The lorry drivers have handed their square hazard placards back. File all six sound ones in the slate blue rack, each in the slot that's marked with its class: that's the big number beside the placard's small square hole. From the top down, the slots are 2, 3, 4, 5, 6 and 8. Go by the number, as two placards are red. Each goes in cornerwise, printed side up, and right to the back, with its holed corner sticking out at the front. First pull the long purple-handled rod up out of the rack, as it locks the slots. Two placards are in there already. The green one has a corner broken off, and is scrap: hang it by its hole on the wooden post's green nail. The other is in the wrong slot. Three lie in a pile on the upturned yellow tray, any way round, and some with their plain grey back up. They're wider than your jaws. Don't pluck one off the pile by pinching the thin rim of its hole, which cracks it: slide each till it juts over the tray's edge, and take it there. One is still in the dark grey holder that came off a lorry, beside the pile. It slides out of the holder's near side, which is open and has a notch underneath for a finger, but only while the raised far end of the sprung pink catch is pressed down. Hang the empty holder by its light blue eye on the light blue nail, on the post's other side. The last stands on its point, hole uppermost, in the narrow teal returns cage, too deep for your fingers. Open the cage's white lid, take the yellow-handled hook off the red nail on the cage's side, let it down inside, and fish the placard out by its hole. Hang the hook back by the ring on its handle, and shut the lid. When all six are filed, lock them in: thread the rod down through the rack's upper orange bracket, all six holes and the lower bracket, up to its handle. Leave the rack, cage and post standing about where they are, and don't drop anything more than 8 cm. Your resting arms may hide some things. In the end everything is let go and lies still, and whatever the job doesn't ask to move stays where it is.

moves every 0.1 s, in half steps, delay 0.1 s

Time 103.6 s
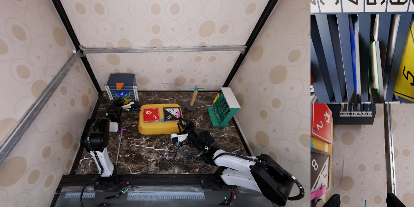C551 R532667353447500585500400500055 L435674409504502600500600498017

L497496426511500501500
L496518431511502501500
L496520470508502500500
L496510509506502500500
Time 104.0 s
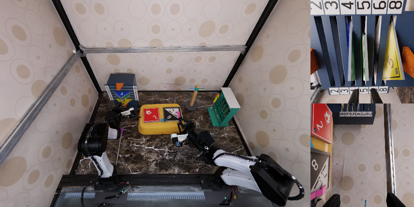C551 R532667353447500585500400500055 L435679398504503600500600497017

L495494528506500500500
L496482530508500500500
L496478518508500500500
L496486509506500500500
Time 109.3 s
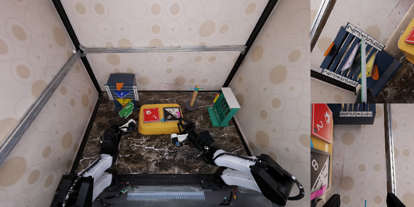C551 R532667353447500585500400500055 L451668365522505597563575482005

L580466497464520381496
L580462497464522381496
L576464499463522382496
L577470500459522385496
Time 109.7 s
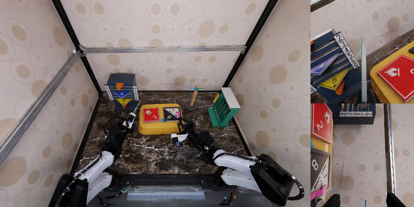C551 R532667353447500585500400500055 L464664365534507594590526465005

L579474502457524385496
L581470501457526385496
L582470499455528386496
L586462498457528385496
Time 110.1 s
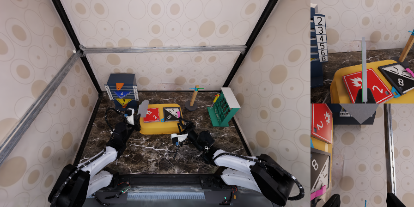C551 R532667353447500585500400500055 L475666366544511589586469461005

L592460494455528386496
L594462494453528386496
L595468493448530390496
L597472493447530392496
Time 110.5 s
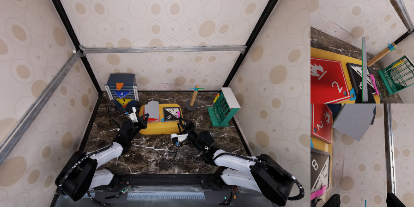C551 R532667353447500585500400500055 L488667367556510582555421472005

L597474491449530400496
L594476488450530406496
L574474489464524427496
L555472490477520444496
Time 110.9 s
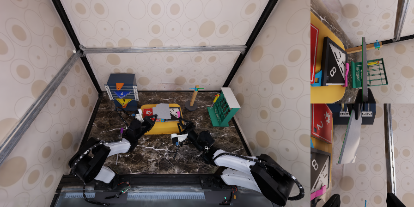C551 R532667353447500585500400500055 L502671367566509574516401497005

L532466489492514463496
L522464490502512475496
L516464490508510483496
L514466490509510487496
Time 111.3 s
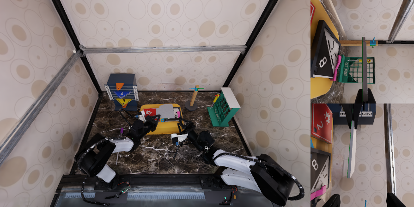C551 R532667353447500585500400500055 L504671367568506573504400504005

L513470488510510491496
L511472489510510491496
L512476491511508493496
L507482494509506494496
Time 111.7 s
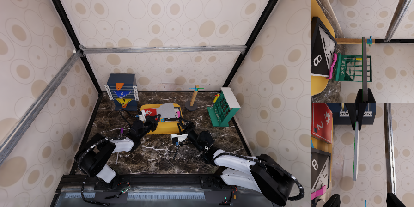C551 R532667353447500585500400500055 L506668366570502571501400502005

L503490497505504497496
L501496498
hold
L496502501
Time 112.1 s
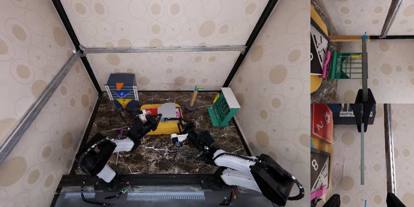C551 R532667353447500585500400500055 L506666365572499569499400499005

L497504503
L497504503
L498504501
L498504501
L498504501
L499504502
L498504501
R496496507 L498504501
R491494515501502502500 L498504501
R480494532
R469484547503502505500
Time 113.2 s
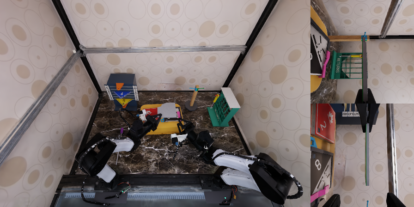C551 R531670355447504585497400503055 L506666365572499569499400499005

R465470555508502506491
R466462552511502510491
R472460549511502510476
R475466546508502508481
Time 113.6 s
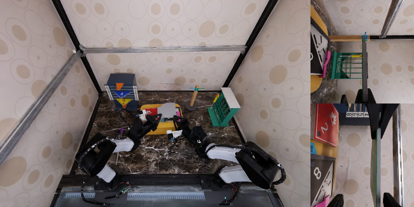C551 R525671362447505585497400504038 L506667365572499569500400499005

R486468533508502508490
R495472520506502507500
R501474510506502507500
R501474510506502507500
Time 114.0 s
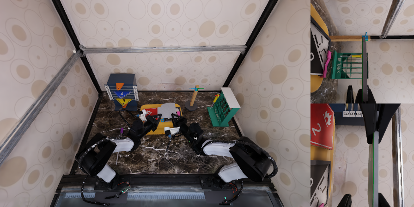C551 R523670365447504585497400503029 L506667365572500570500400500005

R501474510506502507471
R500474508506502507471
R502482506503502505490 L500494500
R501492504 L499496498
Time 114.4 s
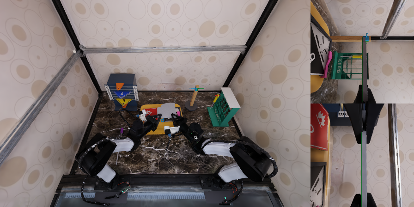C551 R523668366447501585499400501005 L506667366571500570500400501005

R501494504
R501494504
R501494504
R503494503
R503496503
R503496503
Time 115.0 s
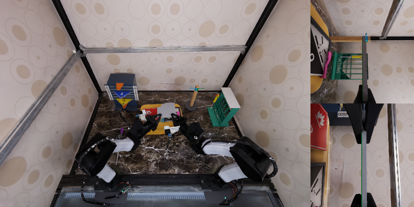C551 R523667366447501585500400501005 L506667366571499570499400500005

R503496503
R502496501
R502498501
R502498501
hold
R502498501
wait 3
L502502499501500502526
L502502499501500502526
L500502500498500501518
R492502494
R489504490501494498496
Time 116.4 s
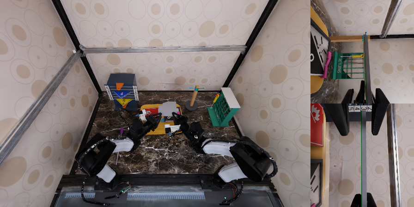C551 R525666368450500587501400501005 L506666365572499569501400498029

R489504490501494498496 L501504504
R490504492501494498496 L490504492
R494506493501494496496 L481506482
R495506495 L459506461
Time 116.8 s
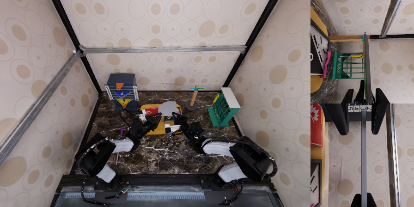C551 R525666368450499587501400500005 L505667364572499569501400498029

R497506495 L443504449
R522502498494502516496 L424508470498492499500
R549498504489506536496 L413514500499484498500
R593500508479514561496 L401534539498472499500
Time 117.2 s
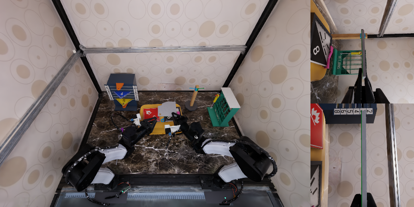C551 R526667367449499586505400502005 L494666358569498572500400497029

R628496516474522581496 L397542556498466499500
R647490515473526592496 L392540570499462498500
R646484513472526598496 L391538574501460498500
R644484512473524600496 L389536573501460498500
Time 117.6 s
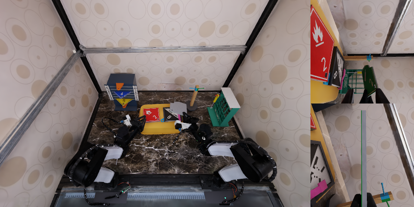C551 R549670371466496594542410512005 L476675368553502585502400501029

R640492513473524600496 L386534571503460497500
R635502516473524600496 L383532572503458497500
R630514522470522599496 L382528577505456497500
R615530538468522597496 L383522581507456496500
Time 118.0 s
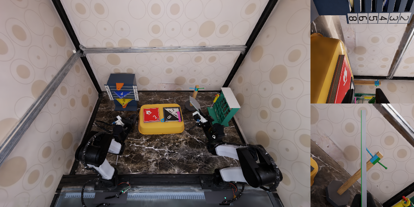C551 R573667375486494599580440508005 L458685378534506594502400505029

R605536553470524597496 L379520584508454498500
R576546585473522592496 L383524581506456498500
R561562604472524588496 L387526580504456499500
R541562609475518569496 L420520575506470498500
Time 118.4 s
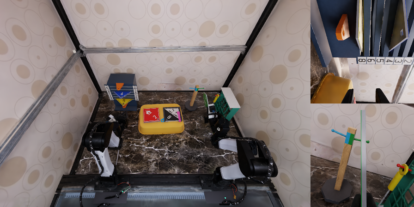C551 R587673387499504600598480502005 L440690391513505599502400505029

R533550603482516548496 L452512570508480498500
R526532590489514530496 L477506554508490498500
R520526584492510517496 L485504539508492498500
R509518564494508510496 L487506522503494497500
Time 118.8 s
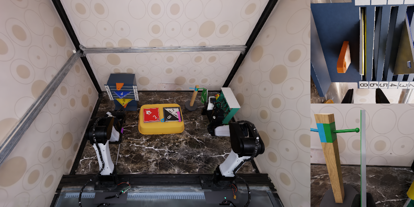C551 R589679404502510599600498499005 L436691400507501600502400501029

R499514550495506505496 L487508514501494498500
R498512525495506503496 L488506509501494498500
R501512512495506503496 L489506507501494498500
R503512505495506503496 L487508507501494498500
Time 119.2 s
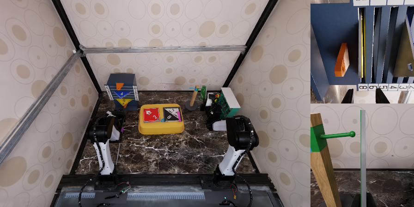C551 R589679409503510599600499498005 L436691401507501600501400501029

R507512504495506503496 L489508507499494498500
R507512504494504502496 L489508507
R505510503494504502496 L493502504
R505508503494504502496 L495502503
